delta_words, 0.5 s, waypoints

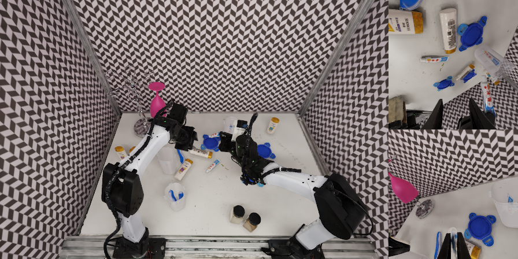R 115 675 520, -38 25 89, 85 48 22, 5. L -10 699 489, 49 84 25, 28 -42 86, 33. Camera 887, -1 78 63, 100 2 0

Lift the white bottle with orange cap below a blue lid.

R right 83 up 33 away 105 tipnear 11 ccw 10 tipright 34 close 3 L left 1 down 117 away 58 tipnear 12 ccw 6 tipleft 26 open 22
